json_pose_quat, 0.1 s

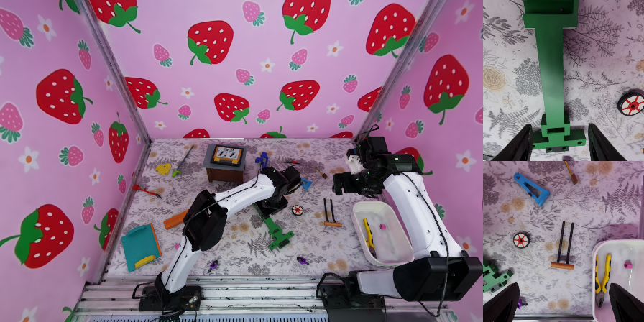R 290 -306 229, 34 0 -94, 0 -100 0, 93. L 277 -48 86, 8 -2 -100, 48 -87 6, 55. Camera -122 61 885, 64 0 -77, -1 -100 -1
{"right": {"position": [0.290, -0.306, 0.229], "rotation": [0.002, 0.985, -0.001, 0.174], "gripper": 0.093}, "left": {"position": [0.277, -0.048, 0.086], "rotation": [0.020, 0.967, 0.250, 0.034], "gripper": 0.055}}

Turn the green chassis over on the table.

{"left": {"position": [0.270, -0.049, 0.075], "rotation": [0.001, 0.964, 0.263, 0.031], "gripper": 0.054}}
